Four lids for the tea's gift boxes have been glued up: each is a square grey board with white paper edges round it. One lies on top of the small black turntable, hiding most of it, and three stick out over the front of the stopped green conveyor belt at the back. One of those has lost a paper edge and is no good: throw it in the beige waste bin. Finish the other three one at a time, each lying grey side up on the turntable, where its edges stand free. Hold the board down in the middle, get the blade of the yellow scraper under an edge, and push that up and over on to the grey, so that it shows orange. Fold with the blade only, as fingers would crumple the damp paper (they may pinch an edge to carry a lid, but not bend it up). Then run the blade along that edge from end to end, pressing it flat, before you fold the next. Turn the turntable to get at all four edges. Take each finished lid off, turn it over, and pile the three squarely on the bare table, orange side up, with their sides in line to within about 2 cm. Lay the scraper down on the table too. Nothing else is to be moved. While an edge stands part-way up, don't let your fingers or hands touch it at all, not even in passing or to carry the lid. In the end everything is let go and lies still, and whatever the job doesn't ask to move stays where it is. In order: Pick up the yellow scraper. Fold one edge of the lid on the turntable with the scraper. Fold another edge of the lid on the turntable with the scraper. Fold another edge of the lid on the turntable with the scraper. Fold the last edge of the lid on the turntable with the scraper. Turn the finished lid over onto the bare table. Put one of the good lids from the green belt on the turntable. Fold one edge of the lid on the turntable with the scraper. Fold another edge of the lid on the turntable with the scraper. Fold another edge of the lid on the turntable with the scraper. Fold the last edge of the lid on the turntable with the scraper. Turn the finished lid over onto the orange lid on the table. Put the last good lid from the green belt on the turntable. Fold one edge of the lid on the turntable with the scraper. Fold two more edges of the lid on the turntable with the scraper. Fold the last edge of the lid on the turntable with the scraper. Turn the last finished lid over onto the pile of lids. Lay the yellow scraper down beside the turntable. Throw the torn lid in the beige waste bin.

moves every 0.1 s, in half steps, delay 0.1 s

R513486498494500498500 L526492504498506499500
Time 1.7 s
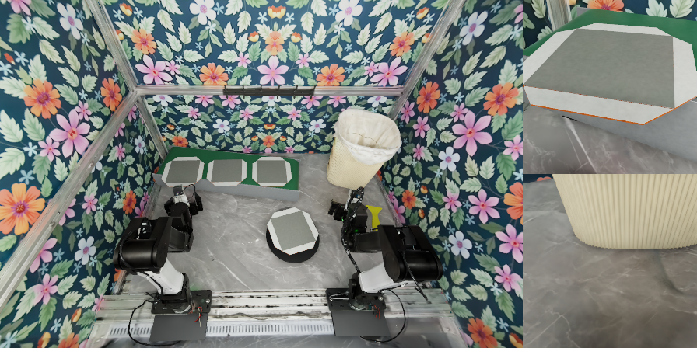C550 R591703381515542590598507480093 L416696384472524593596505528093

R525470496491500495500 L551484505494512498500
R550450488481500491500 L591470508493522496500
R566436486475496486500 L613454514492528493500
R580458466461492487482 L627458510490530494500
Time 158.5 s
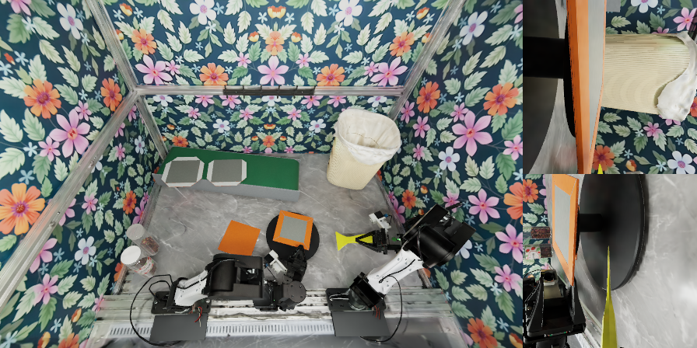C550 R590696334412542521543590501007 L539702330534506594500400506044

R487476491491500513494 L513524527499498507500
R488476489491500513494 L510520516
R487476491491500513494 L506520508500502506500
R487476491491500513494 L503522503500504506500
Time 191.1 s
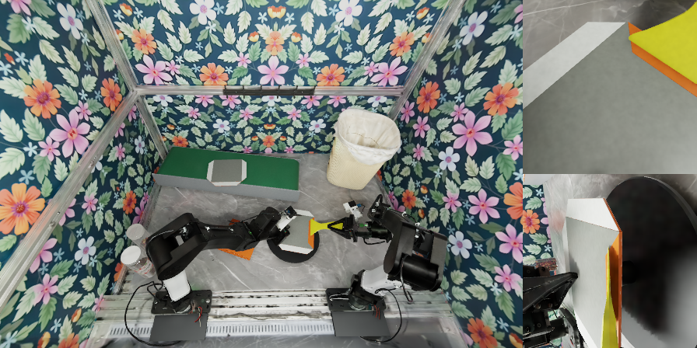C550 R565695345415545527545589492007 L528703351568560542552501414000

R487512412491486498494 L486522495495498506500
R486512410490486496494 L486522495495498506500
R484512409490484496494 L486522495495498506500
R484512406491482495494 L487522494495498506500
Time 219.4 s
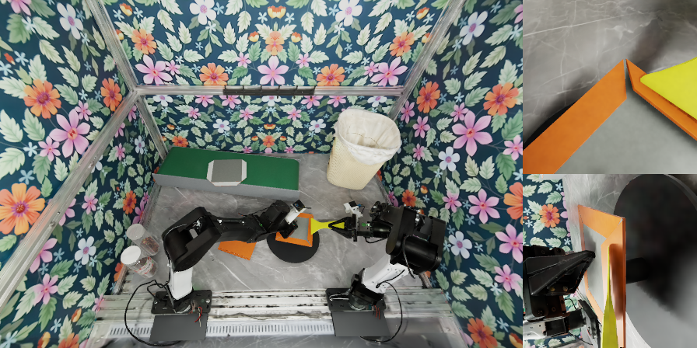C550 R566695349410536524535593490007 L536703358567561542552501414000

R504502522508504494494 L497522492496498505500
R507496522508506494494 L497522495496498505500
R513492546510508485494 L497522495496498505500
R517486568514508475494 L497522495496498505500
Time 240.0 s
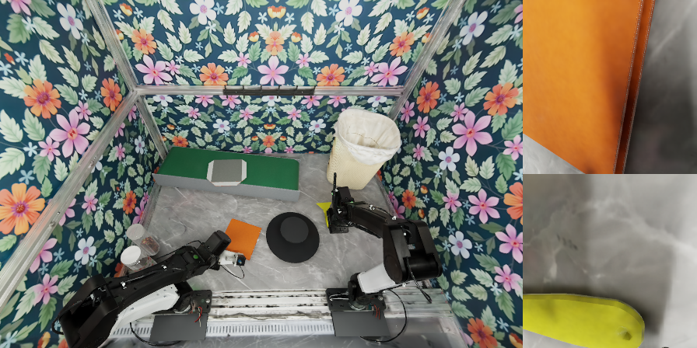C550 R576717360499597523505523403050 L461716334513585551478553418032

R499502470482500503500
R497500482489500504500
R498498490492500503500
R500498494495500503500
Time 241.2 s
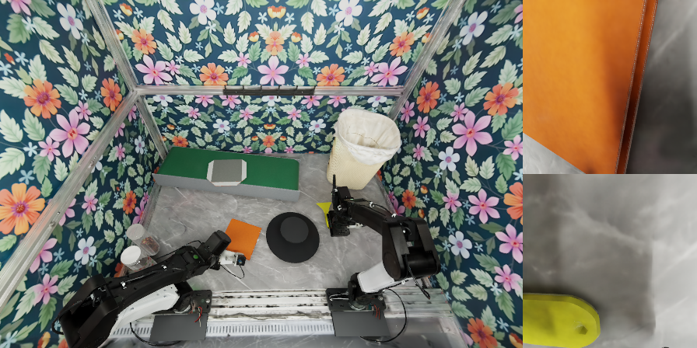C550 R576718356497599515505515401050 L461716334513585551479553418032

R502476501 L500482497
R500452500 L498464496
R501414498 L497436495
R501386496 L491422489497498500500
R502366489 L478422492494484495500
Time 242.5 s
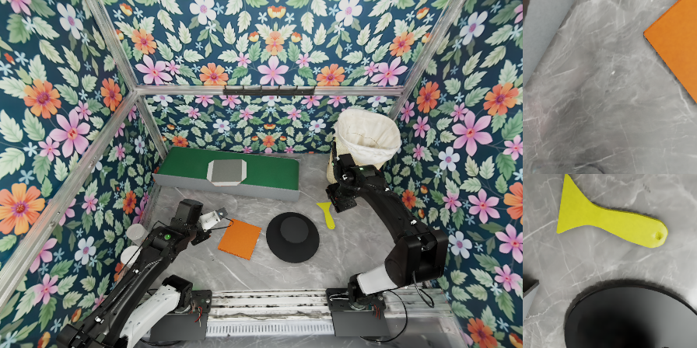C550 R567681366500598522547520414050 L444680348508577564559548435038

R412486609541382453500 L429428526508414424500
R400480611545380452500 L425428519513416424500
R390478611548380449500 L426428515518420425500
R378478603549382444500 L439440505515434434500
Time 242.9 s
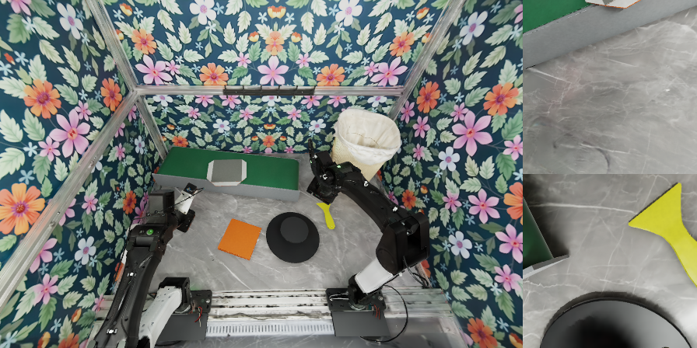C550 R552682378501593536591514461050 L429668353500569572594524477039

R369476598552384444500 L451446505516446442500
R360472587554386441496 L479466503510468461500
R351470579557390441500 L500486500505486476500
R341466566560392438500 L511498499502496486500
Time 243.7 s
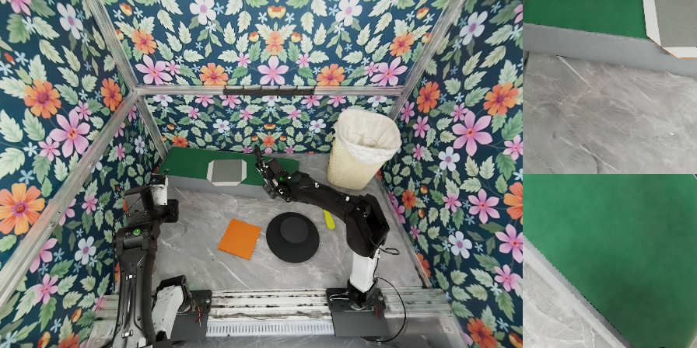C550 R507685392489573567563453562047 L422661353497564577600502503039

R318466498572412436500 L504504498
R326472483572420439500 L501504498
R331478474573426441500 L501504498
R357476475566440452500 L501504498
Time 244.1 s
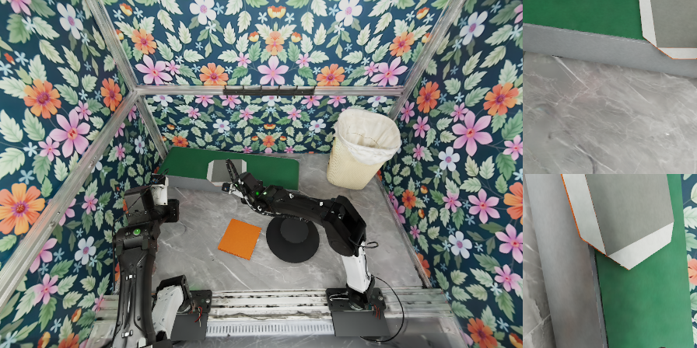C550 R481687388477559577508422563047 L422661353498563577600501502039

R378472478560450462500 L500504500
R423464494543470482500 L500504500
R455456506531486498500 L500504500
R475456510520496507500
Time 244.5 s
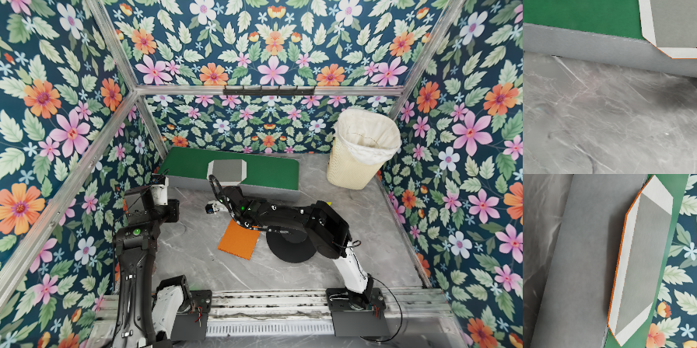C550 R468689384469550581479414546047 L422661353498564577600501502039

R481460510515500510500 L500504500
R482466505511502512500 L500504500
R482470505509502514500 L498504499
R485476502508502512500 L498504499
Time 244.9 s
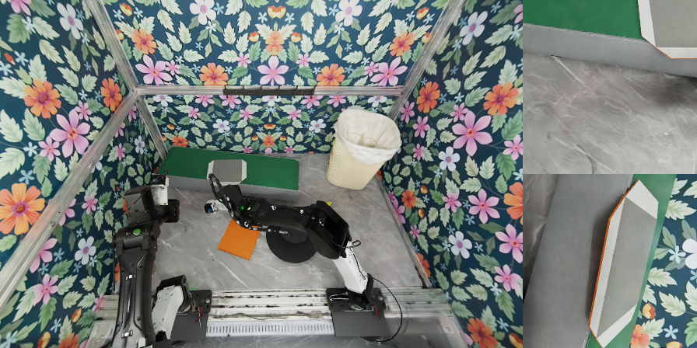C550 R467686385468547583480412542047 L422661353498564577600501502039

R487486499505500510500
R491494498
R493500496
R497504497
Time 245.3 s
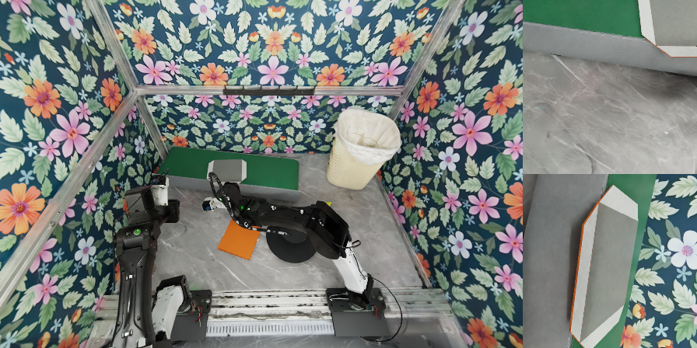C550 R466684386467543584484410539047 L422662353498564577600501502039

R500506497
R501506498
R501504498
R501504498
R501504498
R501504498
R501504498
R501504498
hold
R495500506507502504500
R489496512513504509500
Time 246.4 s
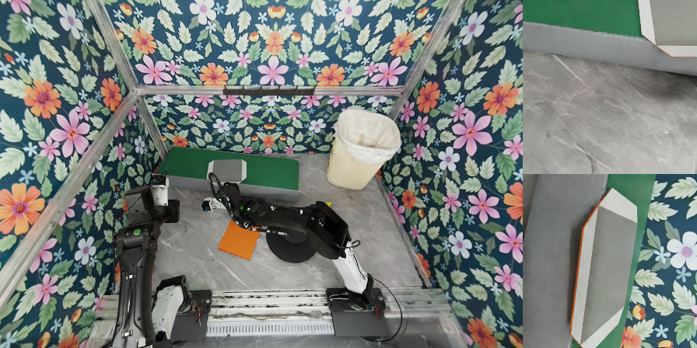C550 R465684386466542584484409539047 L422662353498564577600501502039

R484504518519506511500
R484516518522508508500
R484528518523508507500
R484532518523508507500
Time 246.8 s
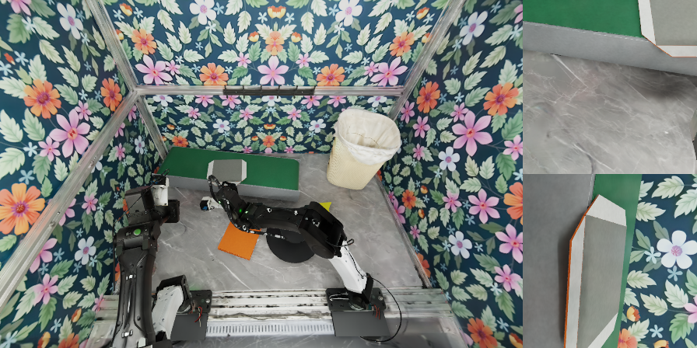C550 R462686388467535588490406533047 L422662353498564577600501502039

R484526518524506505500
R483520520526506507500
R482510524527504508500
R482500530530504511500
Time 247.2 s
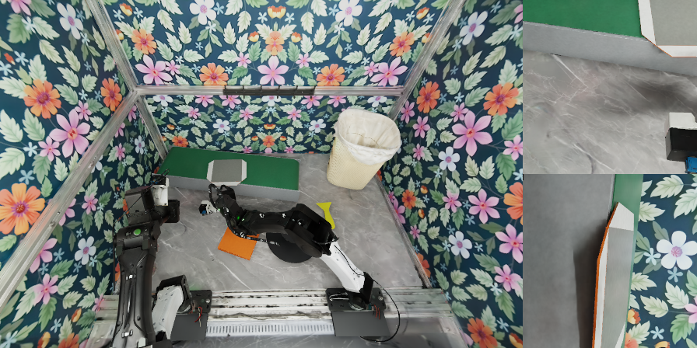C550 R459695390468525591492403524047 L422662353498564577600501502039

R481494537532502509500
R483486546530502511500
R486486552523502507500
R488492556516502503500
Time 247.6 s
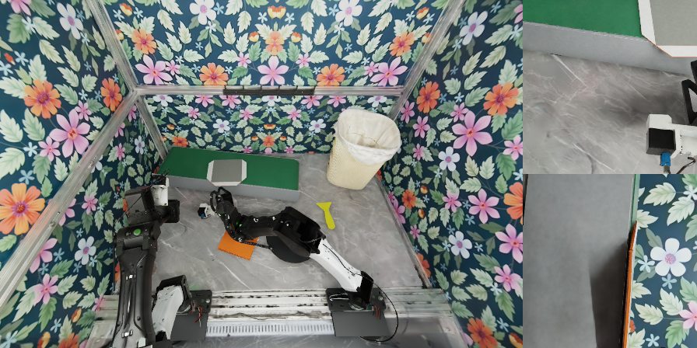C550 R455701393467515593494401513047 L422662353498564577600501502039

R497488555510502504500
R501486551507504504500
R502488534506502502500
R500490521
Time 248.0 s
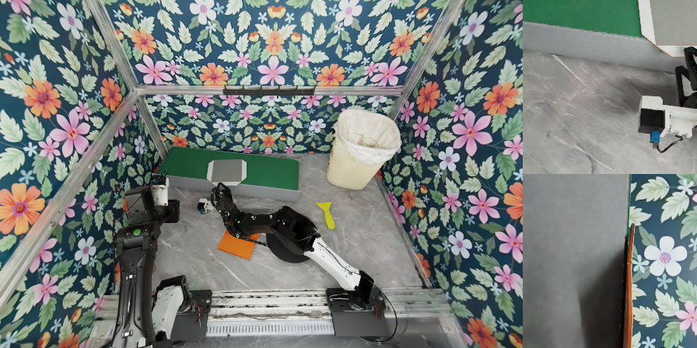C550 R454700400469511594497401510047 L422662353498564577600501502039

R501494511
R501494511
R501494511
R501494511
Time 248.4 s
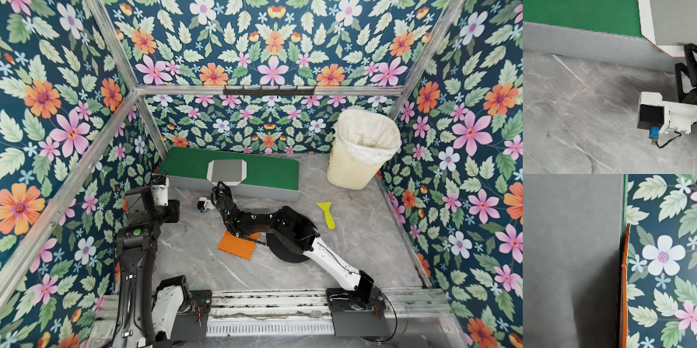C550 R454700400469511594496401510047 L422662353498564577600501502039

R502494510
R503496508
R503496505
R500496503
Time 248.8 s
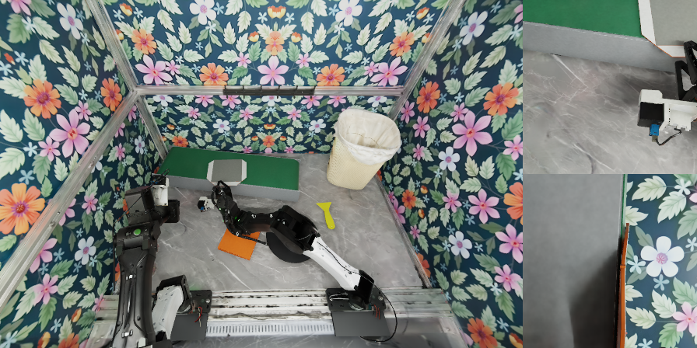C550 R455700402469510594495401509047 L422662353498564577600501502039

hold
hold
hold
hold
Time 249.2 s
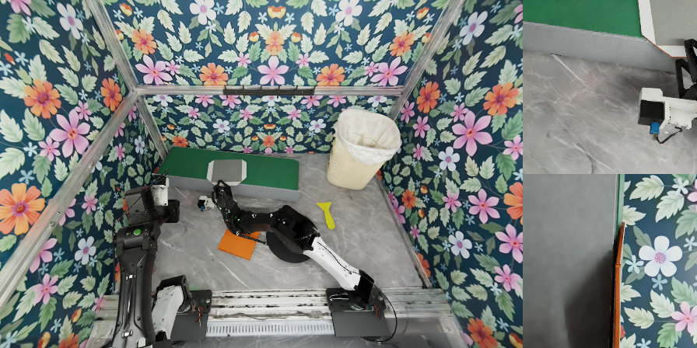C550 R454699402469510594496400509047 L422662353498564577600501502039

hold
R500502497500500500460
R498502499500500500460
R500502500500500500475
hold
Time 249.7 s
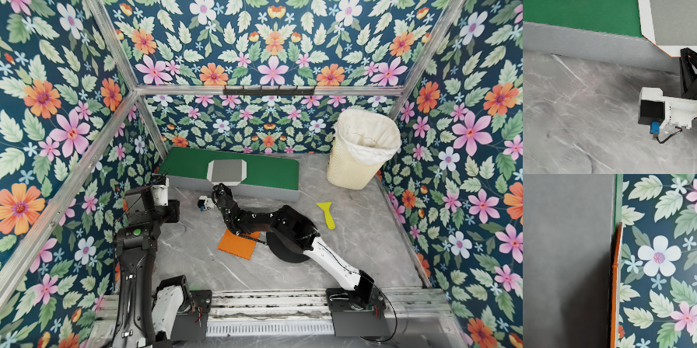C550 R454698402469508595497400508002 L422662353498564577600501502039

R501508498
R501508498
R501506498
R504494493497500495499
R509480487495502493499
R513452479494502492499
R519426472494502492499
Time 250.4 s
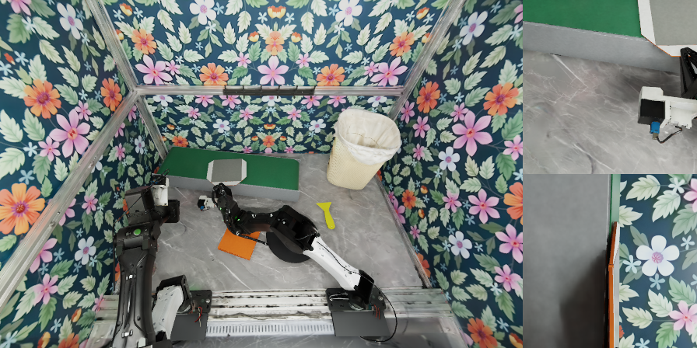C550 R455698402469509594496400509002 L422662353498564577600501502039

R519396466495500493499
R514366459
R522344469501498508499
R536334481501498514499
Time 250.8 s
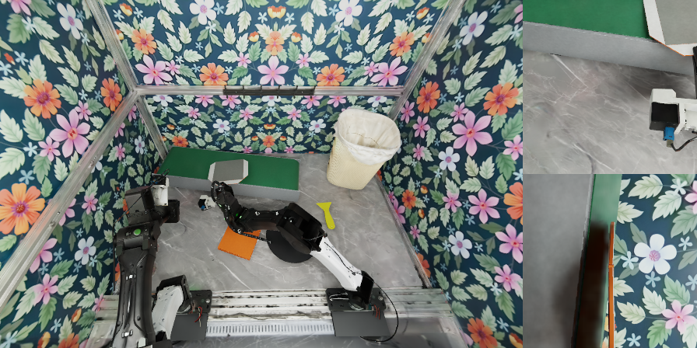C550 R457689398468515594489401512002 L422662353498564577600501502039

R567338506500498521499
R591342527499498526499
R622350546496502526499
R643354556496504526499
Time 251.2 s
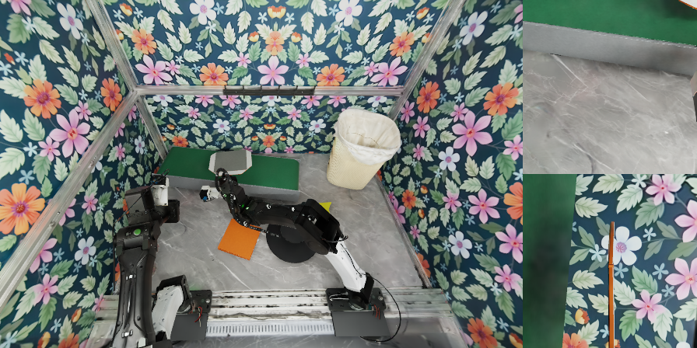C550 R467670400466515593496401514002 L422662353498564577600501502039

R653356544496504526499
R652360524498500527499
R648364502497498524499
R647366488497498524499
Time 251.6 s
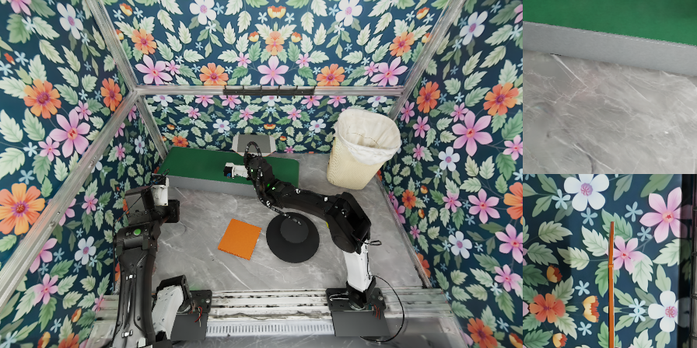C550 R493653409471515594506402517002 L422662353498564577600501502039

R647372475497498524499
R649376463496500523499
R647382448496500523499
R645388438494498522499
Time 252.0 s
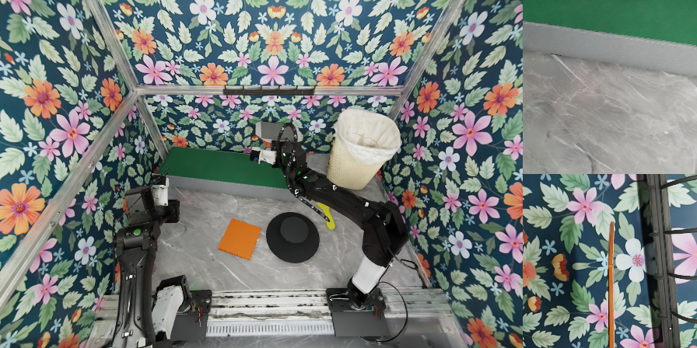C550 R518635408473514595516403519002 L422662353498564577600501502039

R640390426496498523499
R636390417496500526499
R634396429498506533499
R635402443501510538499
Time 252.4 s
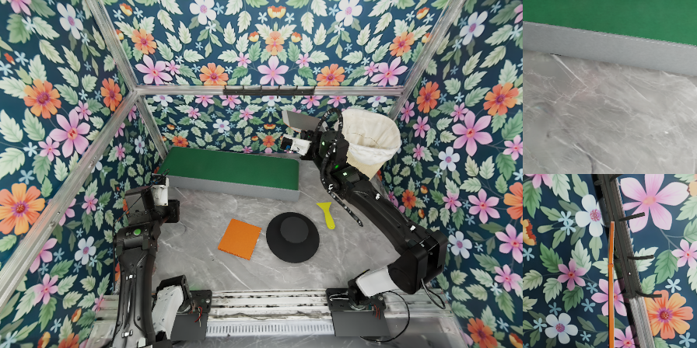C550 R542618399475511596527406518002 L422662353498564577600501502039

R645416481502522547499
R652424508502530552499
R658440532501538557499
R660456548500540558499
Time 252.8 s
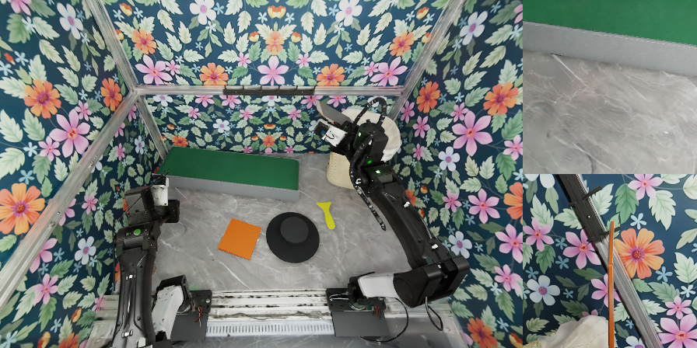C550 R568609402491509599549414512002 L422662353498564577600501502039

R657478558494542559499
R656492559492542557499
R635500552488538556499
R619504543489536555499
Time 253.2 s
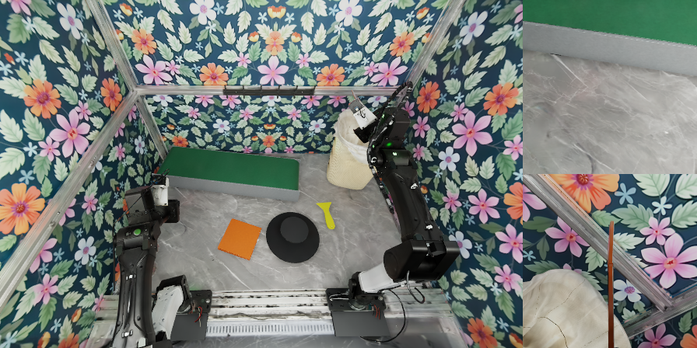C550 R595610414514516598571430501002 L422662353498564577600501502039

R583520536484528552499
R557538529482522551499
R534550525479516545499
R521556521479512542499
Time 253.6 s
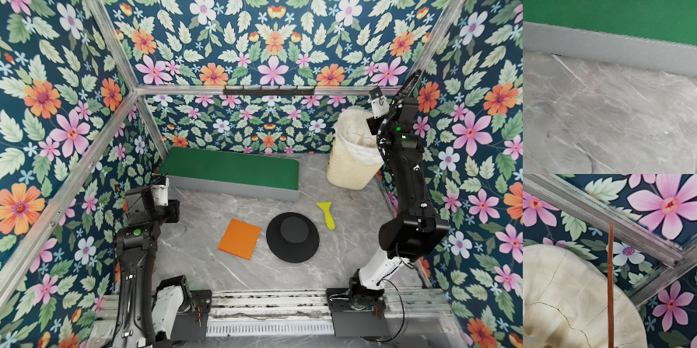C550 R607617423521531593585448498002 L422662353498564577600501502039

R517534520487508533499
R515512519494506522499
R510490506502504513499
R504476495506504508499
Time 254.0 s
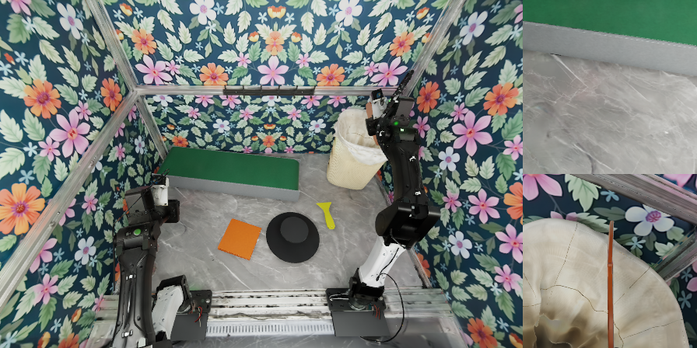C550 R610626428520542589591459499002 L422662353498564577600501502039

R499470489509502505499
R499466489509502502499
R501464490509502502499
R501464490509502502499
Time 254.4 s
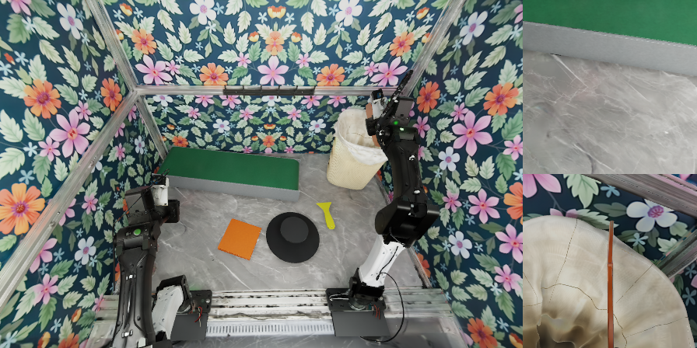C550 R610626428520542588592460498002 L422662353498564577600501502039

R501466490509500502499
R499474492507500501499
R499482492
R499482492
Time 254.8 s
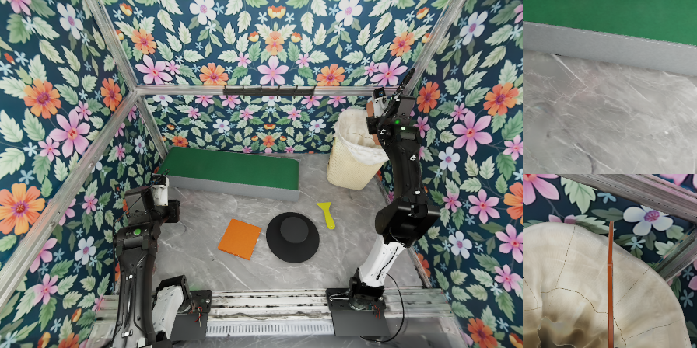C550 R610625428520541589592461497002 L422662353498564577600501502039

R499482492
R500484494
R501488496
R500496500
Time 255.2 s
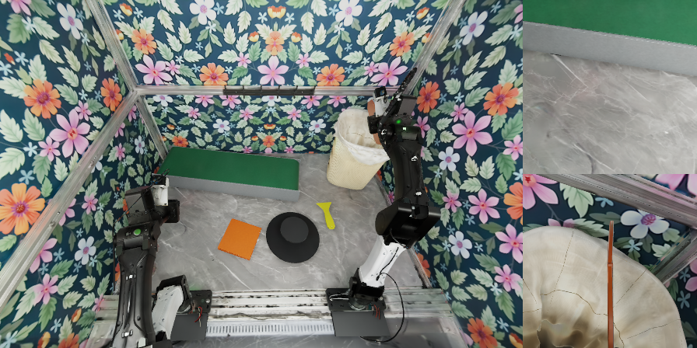C550 R610622427520540590592461497002 L422662353498564577600501502039

hold
R500504503
R500504503
R500506503
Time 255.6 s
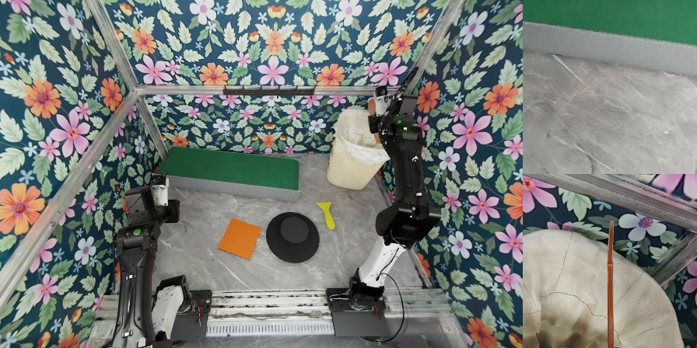C550 R610621426520539590592461496002 L422662353498564577600501502039

R500506503
R499506502
R500504500
hold
hold
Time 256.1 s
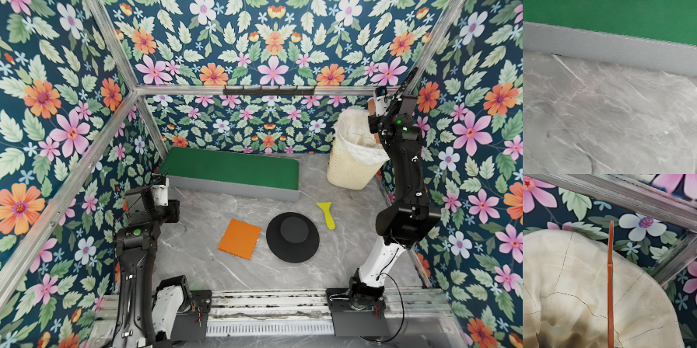C550 R610622427520539590592461496002 L422662353498564577600501502039

hold
hold
R500500500500500500539
R500500500500500500539
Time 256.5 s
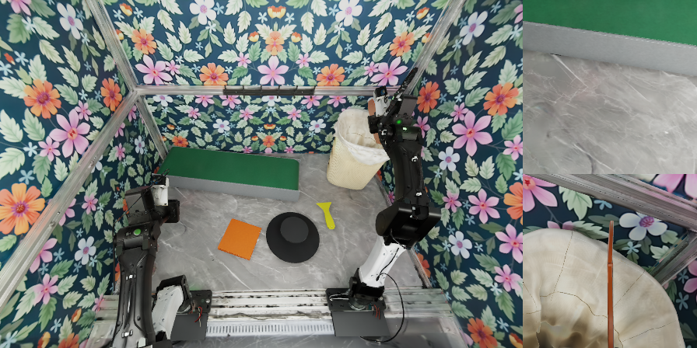C550 R610622427520539590592461496008 L422662353498564577600501502039

R500502500498500499525
R500506500
R498506499
R498506499
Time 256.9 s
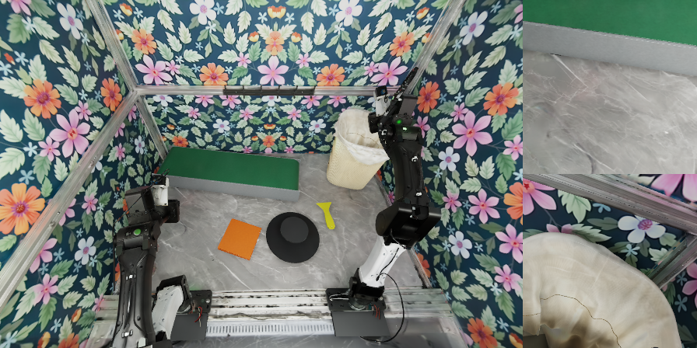C550 R610622427520538590592461496040 L422662353498564577600501502039

R500506500
R500506500
R496496475
R490490451
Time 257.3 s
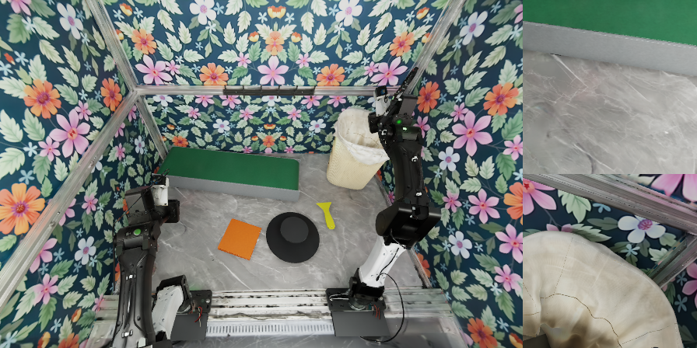C550 R610622427520538590592461496040 L422662353498564577600501502039

R480476413
R474458387
R472450374
R473454373
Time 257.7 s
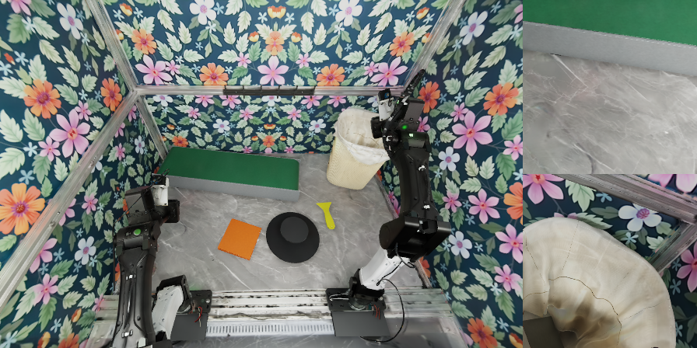C550 R607615411520537591592460496040 L422662353498564577600501502039

R478476395
R481496419492500503500
R487520460487500502500
R494536489486500504500
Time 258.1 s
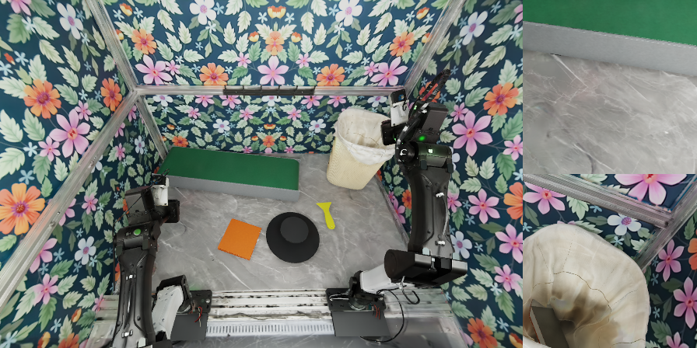C550 R604605394521533592591460494040 L422662353498564577600501502039

R496540505486500504500
R498536509489500504500
R496528510490500502500
R496526510493500502500
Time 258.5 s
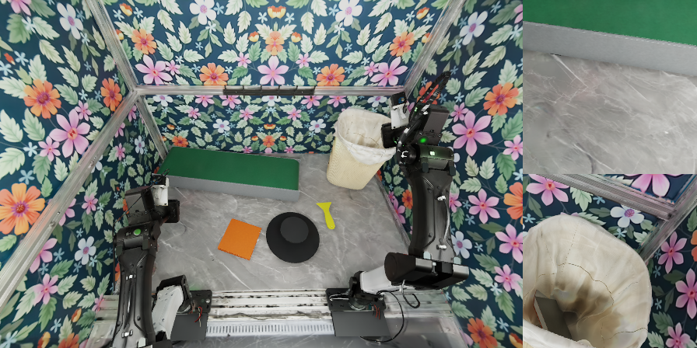C550 R604607393521536591592460495040 L422662353498564577600501502039

R496524510493500502500
R499520510
R502510507
R502504504
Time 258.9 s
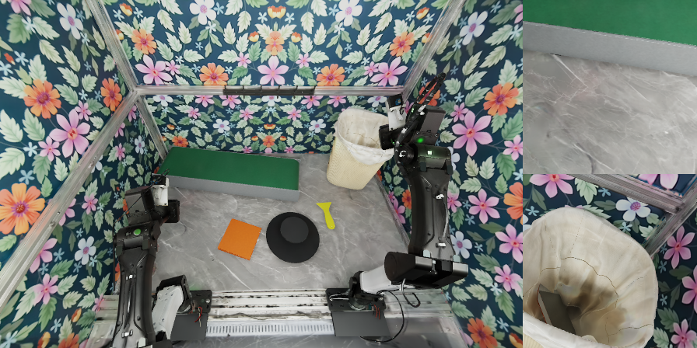C550 R603610394520539590592460497040 L422662353498564577600501502039

hold
R498496499
R498496499
R498496499
